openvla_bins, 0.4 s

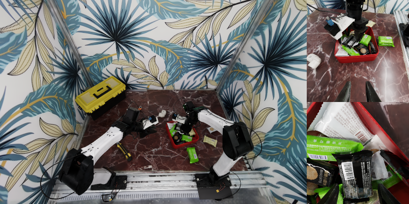R 214 186 924, -20 54 82, 46 -68 57, 59. L 5 168 790, 82 24 53, 18 76 -62, 22. Camera 895, 2 -62 -78

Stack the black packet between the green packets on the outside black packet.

128 128 128 129 127 127 163 128 128 128 128 128 128 66
